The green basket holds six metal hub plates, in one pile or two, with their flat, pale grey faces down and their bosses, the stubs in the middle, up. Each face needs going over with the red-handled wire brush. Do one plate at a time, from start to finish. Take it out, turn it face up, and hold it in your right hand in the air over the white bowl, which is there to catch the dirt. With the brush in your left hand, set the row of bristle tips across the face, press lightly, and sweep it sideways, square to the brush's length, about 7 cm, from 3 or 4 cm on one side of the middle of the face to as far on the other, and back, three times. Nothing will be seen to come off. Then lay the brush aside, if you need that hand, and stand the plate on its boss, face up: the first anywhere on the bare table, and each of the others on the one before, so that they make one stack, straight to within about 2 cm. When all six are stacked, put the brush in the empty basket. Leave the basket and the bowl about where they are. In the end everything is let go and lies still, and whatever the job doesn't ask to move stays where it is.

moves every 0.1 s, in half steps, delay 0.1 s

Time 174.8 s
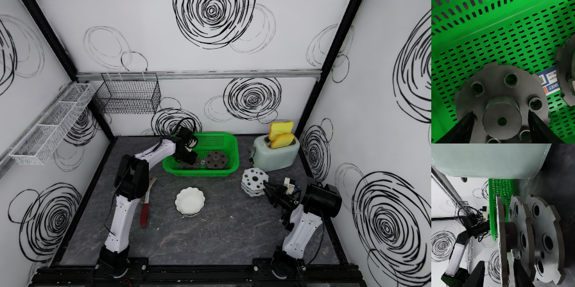C547 R555700364434509575504600492034 L463716411514593534592501461063

L500514494
R517500485501504499500 L500514494499500501491
R533502471501510499500 L500514494499500501491
R554486461511518488500 L500508497499500501489
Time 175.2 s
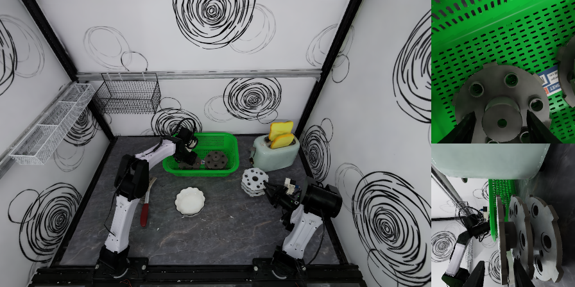C547 R558700362436509577503600491034 L463717411514593534592501461055

R558468459523520475500 L501506499500500500494
R521432484548508447500 L501504499500500500460
R482414505565494426500 L503502497500500500460
R444422515572486414514 L501500499500500500460
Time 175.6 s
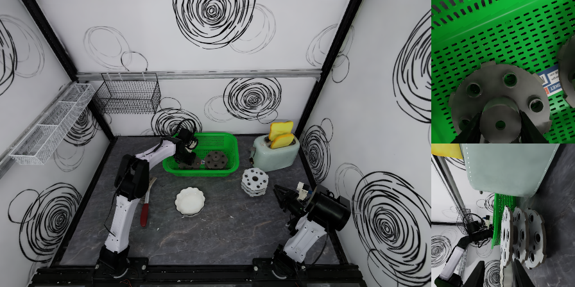C547 R563691358444504583524596512034 L464718410514593533592500461043

R433444518570488415514 L499500499500500500460
R430470519569492416507 L497500500500500500460
R431484517567494418500
R428498514567496418500 L503470500504500498490
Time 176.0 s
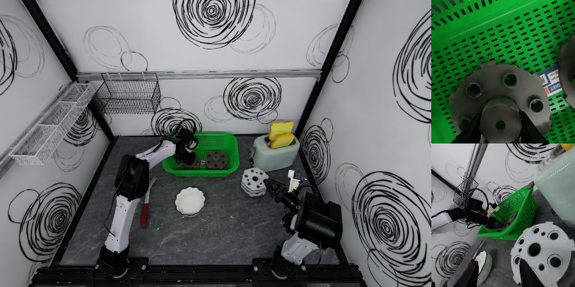C547 R551682358435498576554568549047 L464718410514593533592500461043

R425506514566498416500 L506442503508500497490
R422516512566500416500 L510390507514500494490
R421522510566502416500 L512340511521500492490
R421526507569502419500 L517282514531502488490
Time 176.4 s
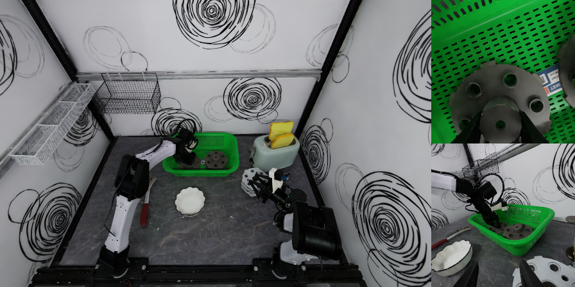C547 R534678358426494567567506574047 L463717409513594531592500461043

R419528503569502422500 L527228523542504482490
R421526499572502425500 L533202509549514478490
R419520495575502425500 L534198485549524478490
R418518491579500426500 L522264427536540485490
